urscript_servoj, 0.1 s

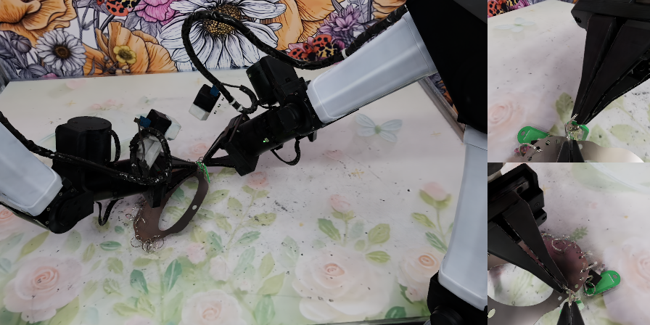R joints 30 106 56 1 -38 -24, 318 3 71, 14 79 -60, 95 -27 -14, 1. L joints -28 106 27 56 31 8, 311 42 58, 46 -82 -34, -86 -51 6, 2. Camera -137 -39 512, 71 -3 -71, -6 -100 -2
servoj([0.5264, 1.8481, 0.9708, 0.0177, -0.6643, -0.4200]) # right
rq_move(251) # right
servoj([-0.4870, 1.8482, 0.4681, 0.9762, 0.5429, 0.1476]) # left
rq_move(249) # left

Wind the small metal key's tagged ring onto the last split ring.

servoj([0.4996, 1.8918, 1.0322, -0.0674, -0.7514, -0.5752]) # right
rq_move(255) # right
servoj([-0.4937, 1.8485, 0.4693, 0.9786, 0.5493, 0.1464]) # left
rq_move(255) # left
